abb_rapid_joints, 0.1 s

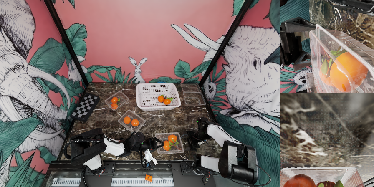R joints -11 72 31 -59 -30 72, 141 -244 46, -5 52 -85, -100 -6 2, 80. L joints -65 91 23 44 17 98, 108 -68 94, 8 -92 -37, -4 37 -93, 79. Camera -122 61 882, 64 -1 -77, 0 -100 1
T_ROB_R: MoveAbsJ [-11.5,72.5,31.0,-58.7,-29.8,72.0], vmax, fine, tool0;
T_ROB_R: g_MoveTo 79.6;
T_ROB_L: MoveAbsJ [-65.0,90.6,22.8,44.3,16.9,98.0], vmax, fine, tool0;
T_ROB_L: g_MoveTo 79.1;

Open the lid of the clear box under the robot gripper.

T_ROB_R: MoveAbsJ [-11.0,72.0,31.1,-58.8,-30.7,71.9], vmax, fine, tool0;
T_ROB_R: g_MoveTo 80.0;
T_ROB_L: MoveAbsJ [-65.5,91.9,24.5,44.2,16.5,97.8], vmax, fine, tool0;
T_ROB_L: g_MoveTo 79.9;
